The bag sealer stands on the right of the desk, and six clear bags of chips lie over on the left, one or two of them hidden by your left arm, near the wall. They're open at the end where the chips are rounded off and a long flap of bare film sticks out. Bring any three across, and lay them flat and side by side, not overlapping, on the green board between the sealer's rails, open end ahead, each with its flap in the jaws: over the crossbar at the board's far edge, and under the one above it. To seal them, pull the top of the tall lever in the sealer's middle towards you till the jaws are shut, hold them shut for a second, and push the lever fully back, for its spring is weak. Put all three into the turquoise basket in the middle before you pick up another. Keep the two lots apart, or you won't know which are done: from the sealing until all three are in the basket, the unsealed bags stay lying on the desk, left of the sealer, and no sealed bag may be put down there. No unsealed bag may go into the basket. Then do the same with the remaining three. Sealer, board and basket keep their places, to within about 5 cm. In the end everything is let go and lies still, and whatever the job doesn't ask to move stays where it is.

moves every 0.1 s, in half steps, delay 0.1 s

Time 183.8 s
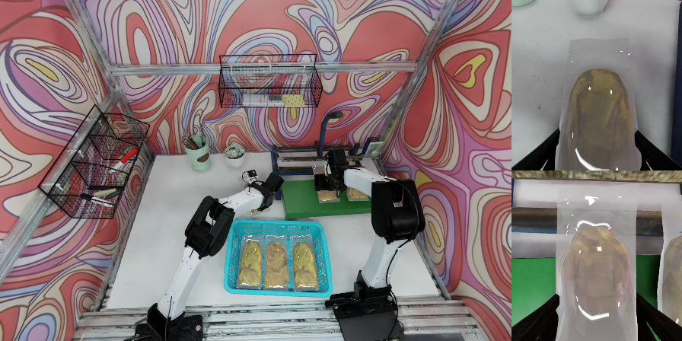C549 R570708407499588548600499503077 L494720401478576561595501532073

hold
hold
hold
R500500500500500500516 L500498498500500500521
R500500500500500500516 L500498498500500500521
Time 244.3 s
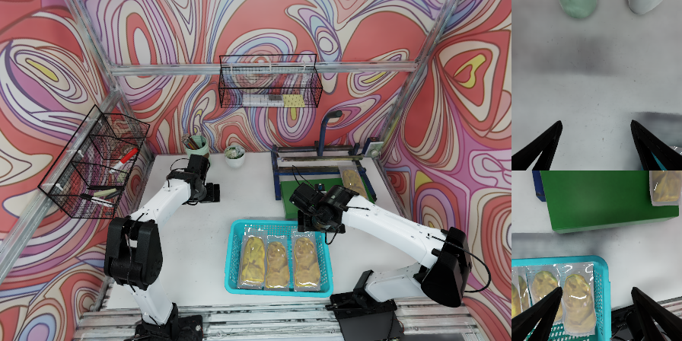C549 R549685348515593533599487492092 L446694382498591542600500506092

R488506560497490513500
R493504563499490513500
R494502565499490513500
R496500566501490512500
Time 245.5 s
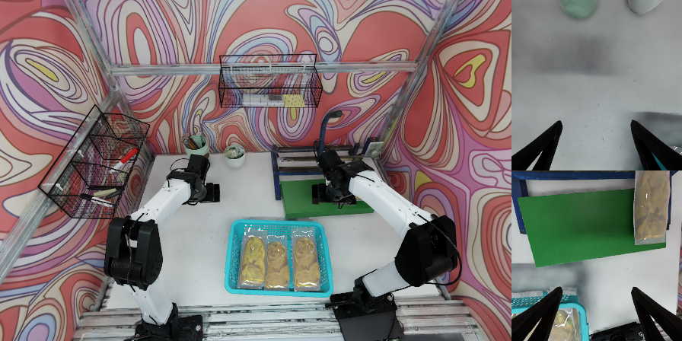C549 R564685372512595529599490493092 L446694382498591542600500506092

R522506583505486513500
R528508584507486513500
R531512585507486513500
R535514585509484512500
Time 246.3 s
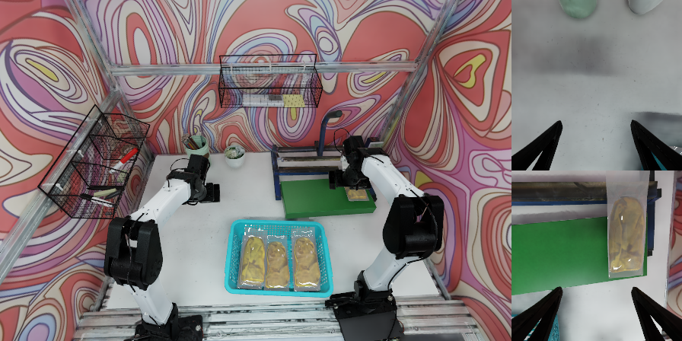C549 R582689390509596528600492495092 L446694382498591542600500506092

R527512568513484512500
R526512566513484512500
R533512569513486512500
R532514563513488512500
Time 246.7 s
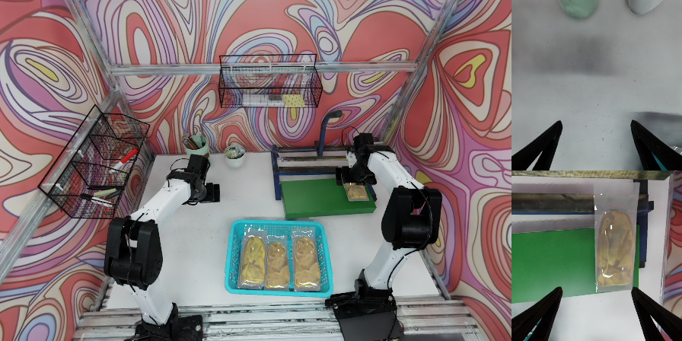C549 R590691396507595529600493498092 L446694382498591542600500506092

R520512555513488512500
R511508551513488512500
R508506547512490510500
R506506546512490510500
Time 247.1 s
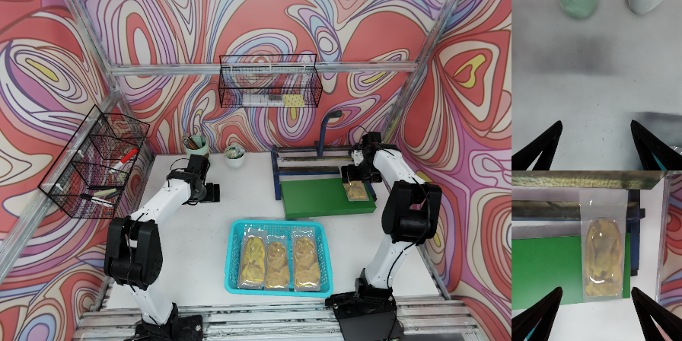C549 R596692400506595530600494500092 L446694382498591542600500506092

R505508544512492510500
R505508542510492510500
R505508542510492510500
R505508542510492510500
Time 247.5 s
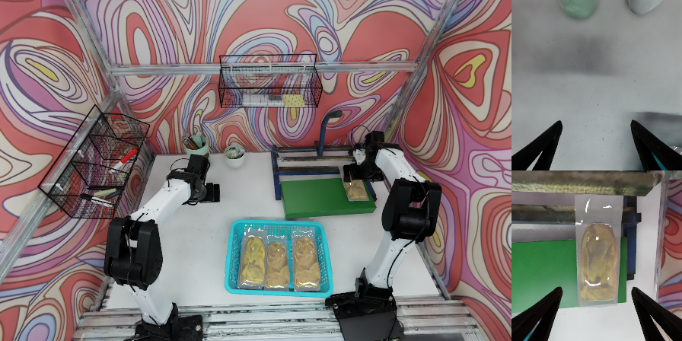C549 R598693402505595531600494501092 L446694382498591542600500506092

R500508537510494510500
R495506532510494510500
R492506530510494510500
R492504530510494510500
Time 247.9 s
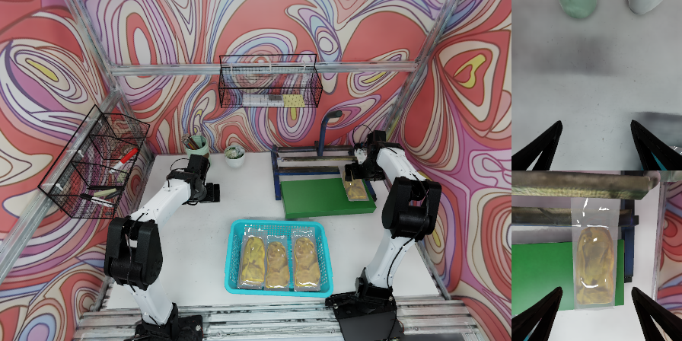C549 R599693403505595531600494501092 L446694382498591542600500506092

R492504530510494510500
R492504530510494510500
R493504526510496508500
R494502520507496505500
R496498511505498503500
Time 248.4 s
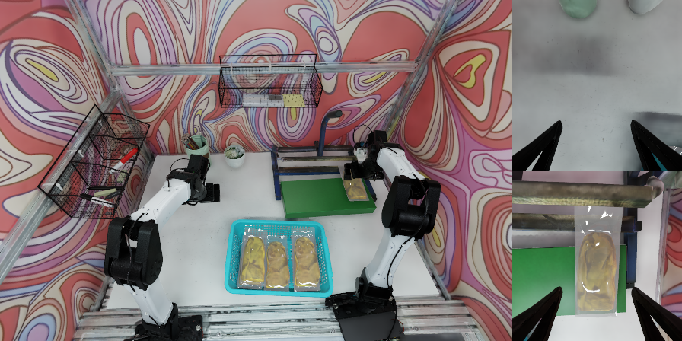C549 R599694405501594534600498503092 L446694382498591542600500506092

R497500505
hold
hold
hold
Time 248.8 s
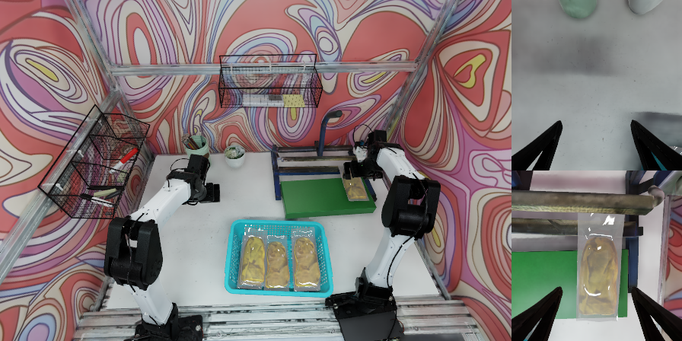C549 R598694407500593536600499504092 L446694382498591542600500506092

hold
R504514499
R506528499498504498500
R506548499498506498500
R507562494498506500500
R506564490496508499500
R507556494498508498500
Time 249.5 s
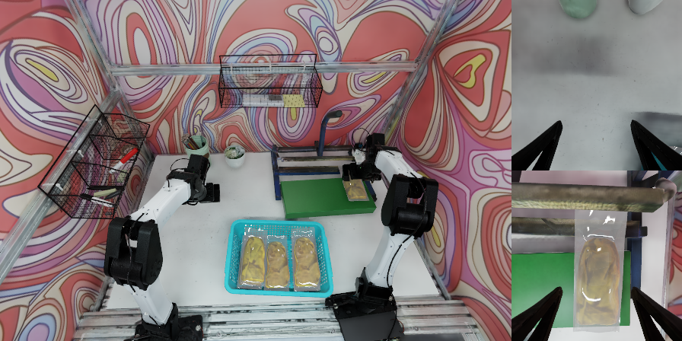C549 R599699407500593536600499503092 L446694382498591542600500506092

R506542499500506498500
R506538499
R505536495
R505536493496506499500
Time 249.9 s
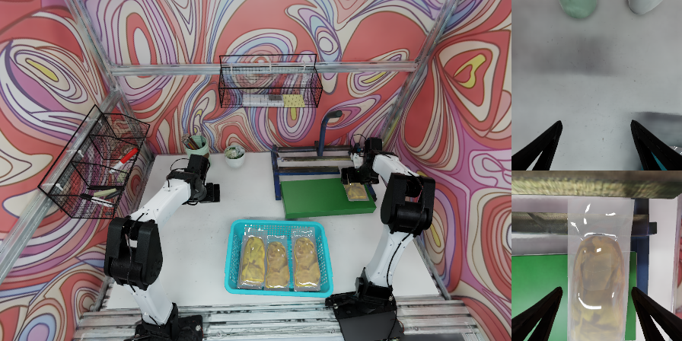C549 R599704408500593537600499503092 L446694382498591542600500506092

R504534491496506499500
R504534491496506499500
R503534487496506499500
R503528487496506499500
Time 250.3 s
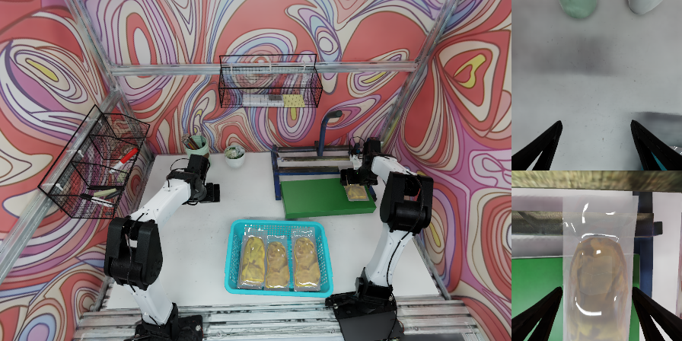C549 R599707409500593537600499503092 L446694382498591542600500506092

R503524487496506499500
R503518487496504499500
R503518485494504499500
R502518483494504499500
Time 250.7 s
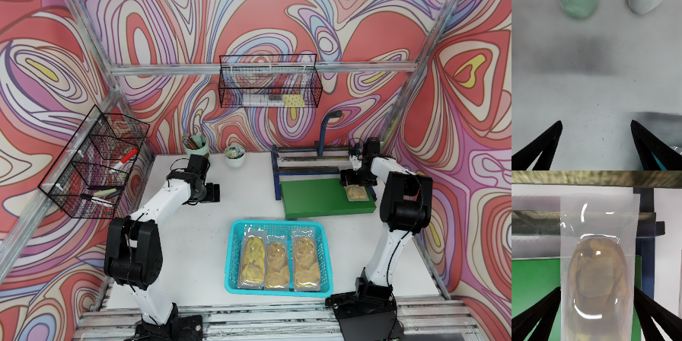C549 R599708409500592538600499502092 L446694382498591542600500506092

R502518483494504499500
R503516485494504499500
R502510491
R501504496
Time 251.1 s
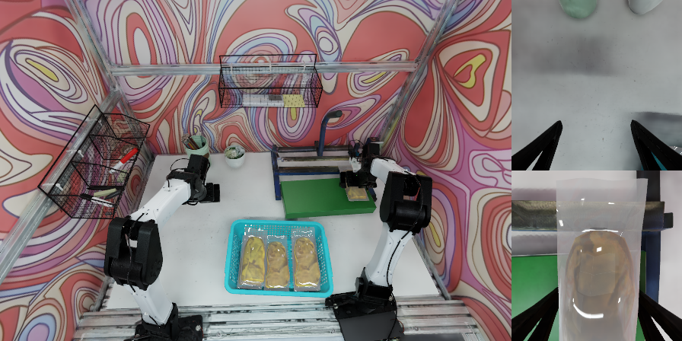C549 R599710408500593536600499502092 L446694382498591542600500506092

R501502496
hold
hold
hold
R500500498500500500460
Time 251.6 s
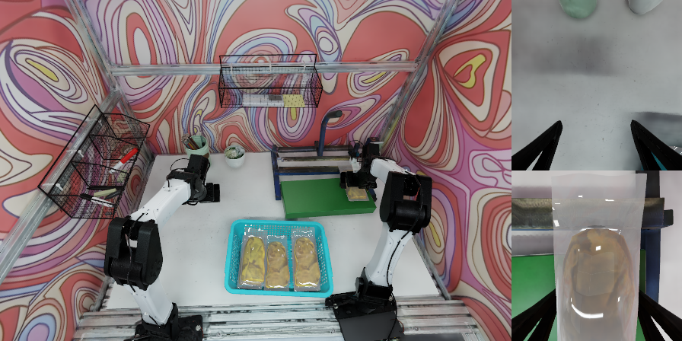C549 R599710407501593536600499501092 L446694382498591542600500506092

R500500498500500500460
R500500498500500500460
R500500500500500500460
R498500500500500500460
